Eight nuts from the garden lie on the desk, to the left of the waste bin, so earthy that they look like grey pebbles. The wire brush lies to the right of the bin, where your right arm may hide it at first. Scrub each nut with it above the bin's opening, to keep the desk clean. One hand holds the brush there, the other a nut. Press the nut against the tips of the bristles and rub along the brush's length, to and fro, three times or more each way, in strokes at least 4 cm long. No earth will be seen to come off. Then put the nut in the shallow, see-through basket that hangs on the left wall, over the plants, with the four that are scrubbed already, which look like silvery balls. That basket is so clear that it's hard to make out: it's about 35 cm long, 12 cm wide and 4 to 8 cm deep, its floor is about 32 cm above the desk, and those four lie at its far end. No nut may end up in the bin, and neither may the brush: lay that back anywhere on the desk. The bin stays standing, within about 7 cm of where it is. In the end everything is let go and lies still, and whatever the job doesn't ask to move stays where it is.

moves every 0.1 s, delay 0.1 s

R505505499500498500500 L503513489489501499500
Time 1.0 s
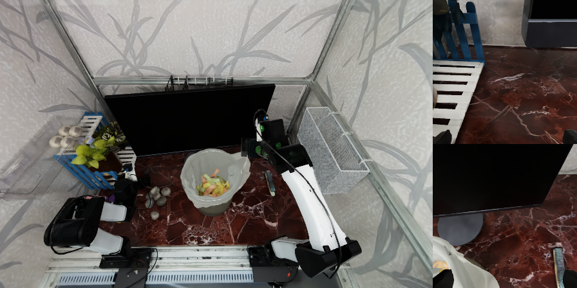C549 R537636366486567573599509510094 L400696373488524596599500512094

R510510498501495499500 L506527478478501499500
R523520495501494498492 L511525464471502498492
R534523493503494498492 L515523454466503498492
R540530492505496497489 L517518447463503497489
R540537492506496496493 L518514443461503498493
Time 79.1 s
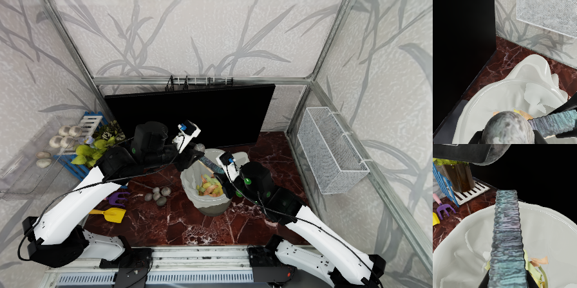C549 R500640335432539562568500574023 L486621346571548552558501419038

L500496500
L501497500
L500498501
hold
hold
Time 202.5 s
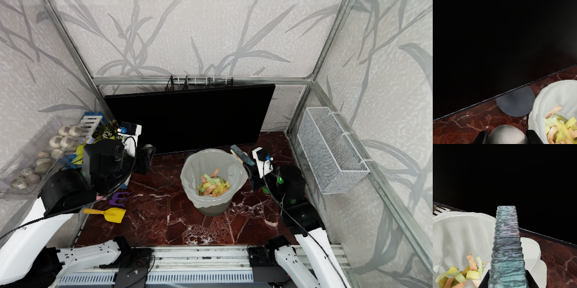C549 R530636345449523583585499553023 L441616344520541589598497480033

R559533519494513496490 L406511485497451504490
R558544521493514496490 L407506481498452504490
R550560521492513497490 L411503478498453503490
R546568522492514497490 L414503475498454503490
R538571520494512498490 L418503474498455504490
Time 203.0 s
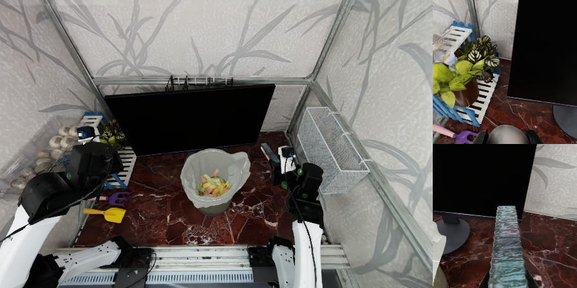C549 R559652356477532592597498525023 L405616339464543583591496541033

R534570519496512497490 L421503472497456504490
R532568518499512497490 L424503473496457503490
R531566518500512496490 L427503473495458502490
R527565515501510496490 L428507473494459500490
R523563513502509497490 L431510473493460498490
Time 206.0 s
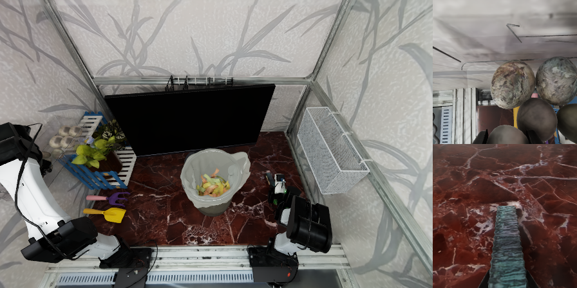C549 R574714361495549587600501505023 L345634320438579501503502600033

hold
R501500502502500499490 L500500501500500500514
R501500504504499499490 L500499501501500500511
R501503503504500499506 L500500501501500500510
R500506502503500499500
R500508500502500499508
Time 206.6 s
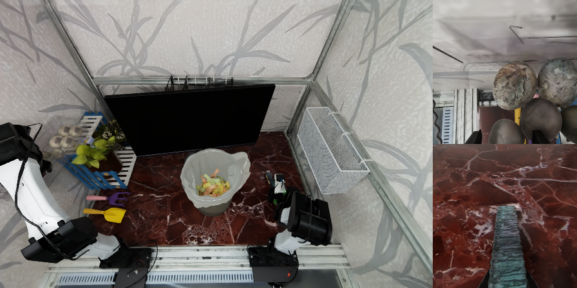C549 R574715362495546589600500506023 L345634319438578500503502600043

R501511500
R500514498499500500500
R499516497498500501500
R499513496497500501527
R499510496497500501527
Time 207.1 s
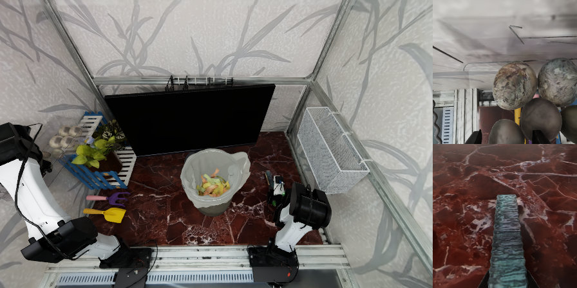C549 R573719362495547588600500506029 L345634319438578500503502600043

R498506493495500502515 L499490500501499507500
R497507489492500503500 L498481498500497514500
R496498488492500503500 L501467496500497524500
R496490489493500503500 L505454494501497532500
R497484490494499502500 L516451498503503532500
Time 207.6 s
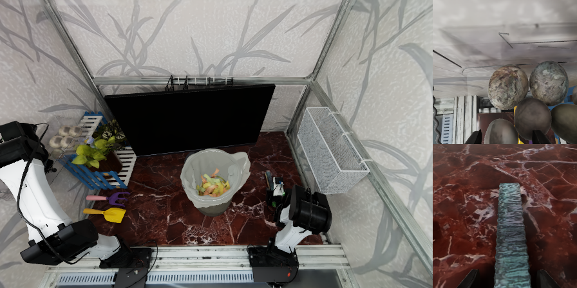C549 R573719360494550586600502506050 L346631321430571501505503600043

R498484490494499502500 L524451503504509529500
R499483492494499502500 L532462512504517520508
R499481493494499502500 L536473519502522513508
R498479493495499502508 L538483523499526507510
R498478493495499501508 L539489525498528503506
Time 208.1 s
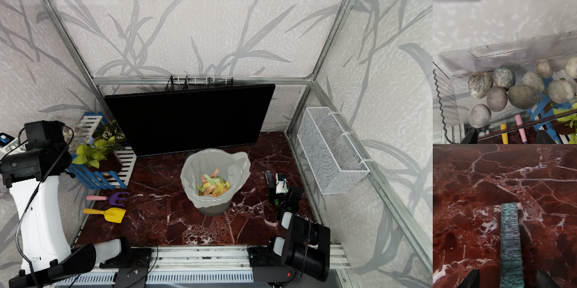C549 R573708359494550586600503505052 L360618328418551525530500596051

R498478493496499501509 L540492525497529501509
R499477493496499501506 L542492526498531499506
R500474494497499500508 L543490526499531498509
R500471495499499500505 L543488526500531498506
R501471498501498499505 L534488521501525499506
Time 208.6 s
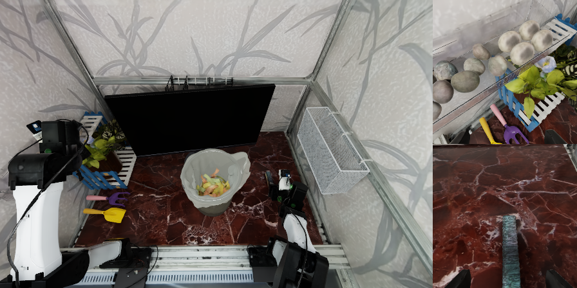C549 R573696357495550586600503504067 L378617340437554555567502574066

R502473500502499498500 L526490517501519499500
R501482501 L515491511501511500500
R500488501 L509491507502507500500
R500492501 L504491503502504501500
R501492501 L502491501502502501500
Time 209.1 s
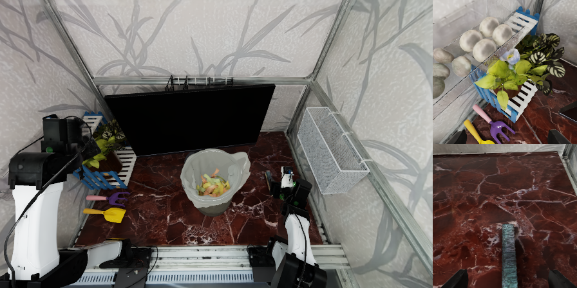C549 R573691357495550586600503504070 L384616344447556563578502563069

R501490502502498498500 L501491500503501501500
R501491502502499498500 L501491500503501501500
R501493502 L501493500
R500497501 L500494500
L500496500
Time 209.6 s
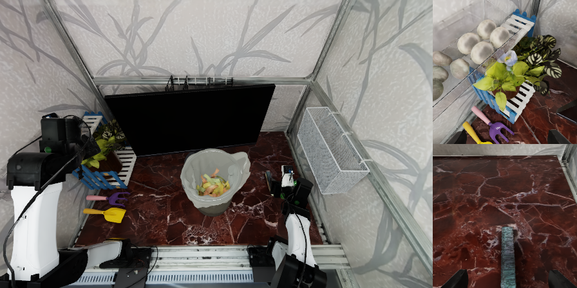C549 R574689357495549587600501505070 L385614344448555565579501562069

hold
hold
hold
hold
hold
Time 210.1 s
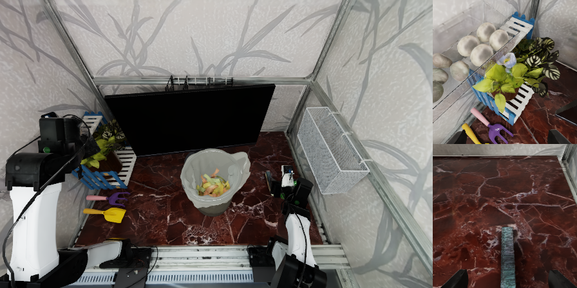C549 R574689357495549587600501505070 L385614345448554566579501562069

hold
hold
hold
hold
hold
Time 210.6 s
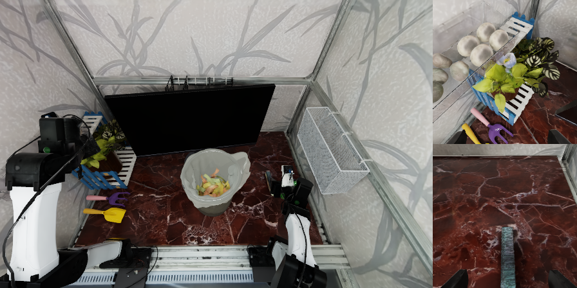C549 R574689357495549587600501505070 L385614345448554566579501562069

hold
hold
hold
hold
hold
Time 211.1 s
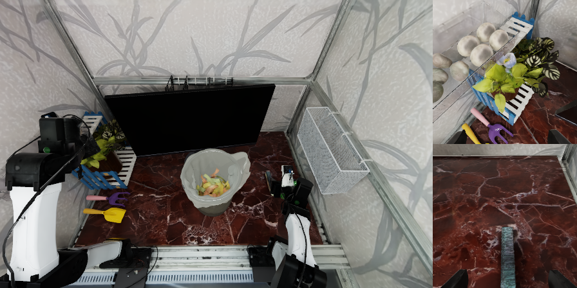C549 R574689357495549587600501505070 L385614345448554566579501562069

done
